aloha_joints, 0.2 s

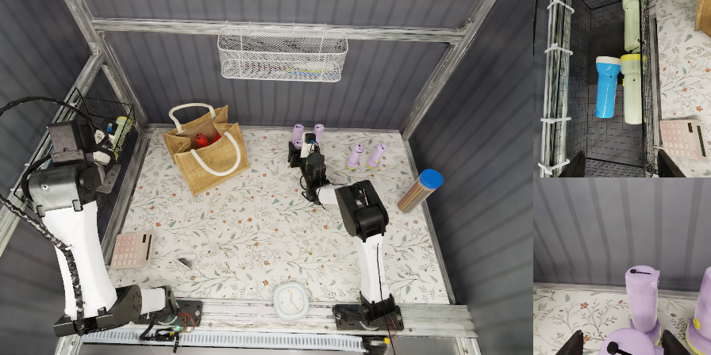R joints 20 133 75 53 5 8, 588 -104 108, 96 25 -11, 24 -96 -14, 57. L joints 12 79 117 -86 -22 32, 263 424 407, 54 49 -69, -2 -81 -59, 53. Camera -98 6 968, 53 1 -85, 2 -100 0
[0.205, 1.375, 2.044, -1.498, -0.377, 0.561, 0.58, 0.345, 2.327, 1.311, 0.917, 0.095, 0.144, 0.63]

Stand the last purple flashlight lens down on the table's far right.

[0.205, 1.375, 2.044, -1.498, -0.377, 0.561, 0.59, 0.346, 2.300, 1.271, 0.921, 0.095, 0.145, 0.63]
